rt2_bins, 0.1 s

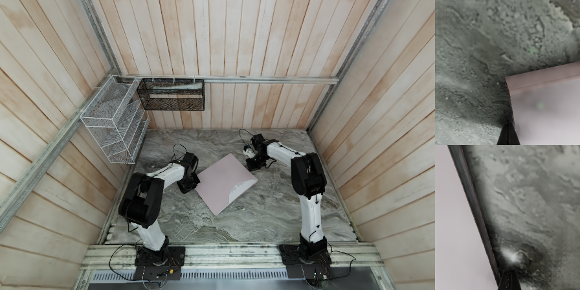R 417 -122 14, 7 27 -96, 39 -89 -22, 0. L 305 196 16, 13 -11 -99, 48 -86 16, 0. Camera -126 72 876, 65 -1 -76, -1 -100 1

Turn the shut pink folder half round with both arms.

0 128 128 128 128 128 128 255 128 128 128 128 127 128 255
